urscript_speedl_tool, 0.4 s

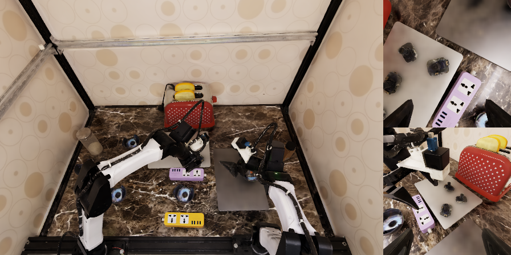R 123 714 410, -77 31 56, 59 1 81, 86. L -24 776 437, 36 89 27, 48 7 -87, 92. Camera 903, -3 79 61, 100 3 0

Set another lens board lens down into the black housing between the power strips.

speedl(in_tool([0.000, 0.000, 0.000, 0.00, 0.00, 0.00]), a=5) # right
rq_move(16) # right
speedl(in_tool([-0.005, -0.018, 0.065, 0.09, 0.15, -0.28]), a=5) # left
rq_move(0) # left
